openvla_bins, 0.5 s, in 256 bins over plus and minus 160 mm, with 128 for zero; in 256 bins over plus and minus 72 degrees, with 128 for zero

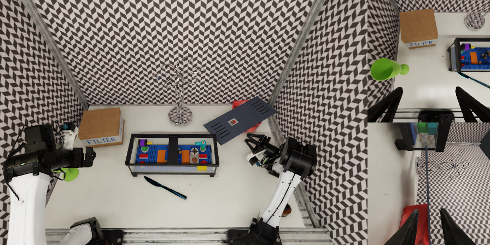R 319 80 958, -80 -47 38, -1 -62 -78, 41. L -381 120 709, 1 7 100, 100 -1 0, 95. Camera 889, -1 -63 -78

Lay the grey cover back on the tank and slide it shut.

110 118 142 129 130 127 110 128 128 128 128 128 128 255
